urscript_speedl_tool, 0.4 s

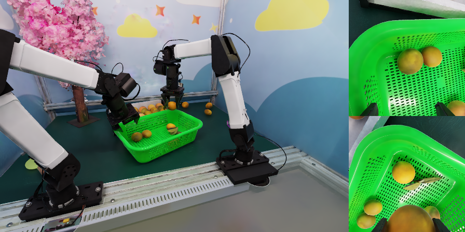R -9 271 749, 1 100 4, 92 1 -39, 46. L -196 312 601, 7 86 51, 83 -33 46, 64. Camera 432, 0 40 91, 100 0 0

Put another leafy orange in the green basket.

speedl(in_tool([-0.072, -0.018, 0.023, -0.03, -0.04, -0.05]), a=5) # right
rq_move(144) # right
speedl(in_tool([-0.011, -0.004, 0.004, 0.00, 0.02, -0.02]), a=5) # left
rq_move(81) # left
